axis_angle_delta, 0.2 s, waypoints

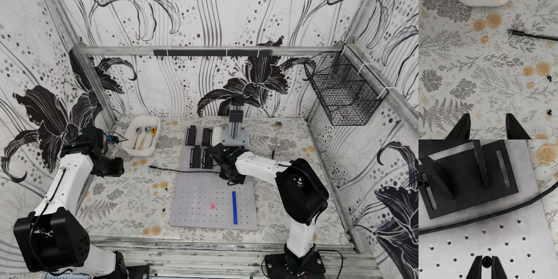R 337 -141 63, 35 -17 -92, -43 -90 1, 9. L 334 328 176, 34 -4 -94, -12 -99 0, 38. Camera -128 -11 869, 65 -3 -76, -7 -100 -2

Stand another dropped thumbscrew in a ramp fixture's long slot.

right position: 4.4 5.7 1.0; rotation: -0.32 -0.93 0.15 17.3; gripper: 0.5
left position: 0.0 -0.1 0.0; rotation: 0.12 0.42 -0.90 0.3; gripper: 3.8
